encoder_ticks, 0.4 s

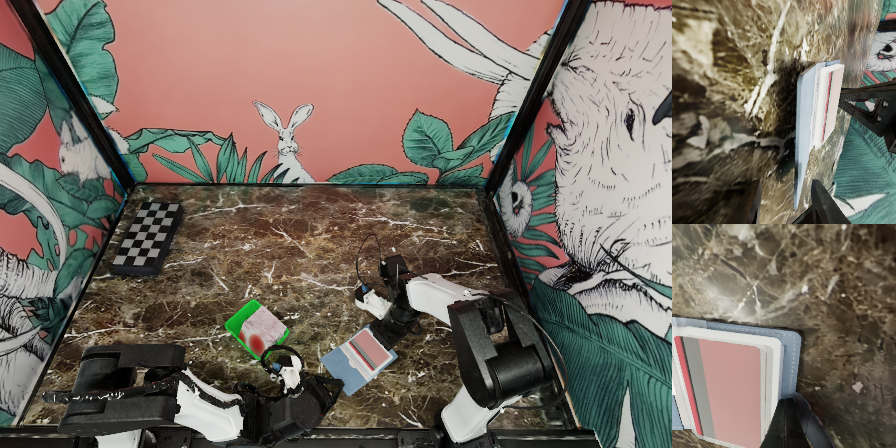R joints 18 93 46 -42 -12 -24, 229 -195 16, -4 19 -98, 65 -74 -17, 0. L joints -83 107 33 34 -28 -110, 112 -79 25, 52 -64 -57, 35 -45 82, 35. Camera -128 -75 881, 63 -1 -77, 0 -100 1
2250,3104,2571,1574,1913,1777,0,1100,3260,2422,2438,1732,802,35

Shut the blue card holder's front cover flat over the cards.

2247,3091,2576,1560,1916,1773,0,1130,3276,2478,2434,1746,833,36
